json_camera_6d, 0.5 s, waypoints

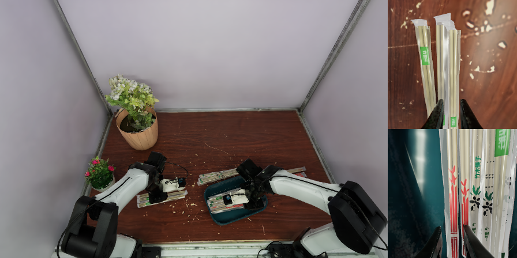R 211 311 856, -14 65 75, -19 -76 62, 24. L -131 283 863, 18 59 79, 22 76 -62, 19. Camera 896, -1 -62 -78
{"right": {"position": [0.211, 0.311, 0.856], "rotation": [-0.972, 0.053, -0.231, -0.189, -0.761, 0.620], "gripper": 0.024}, "left": {"position": [-0.131, 0.283, 0.863], "rotation": [0.960, -0.280, -0.003, 0.219, 0.757, -0.616], "gripper": 0.019}}

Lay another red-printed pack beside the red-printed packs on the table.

{"right": {"position": [0.211, 0.317, 0.863], "rotation": [-0.966, 0.076, -0.248, -0.218, -0.756, 0.617], "gripper": 0.014}, "left": {"position": [-0.131, 0.282, 0.863], "rotation": [0.961, -0.276, 0.005, 0.220, 0.754, -0.619], "gripper": 0.017}}
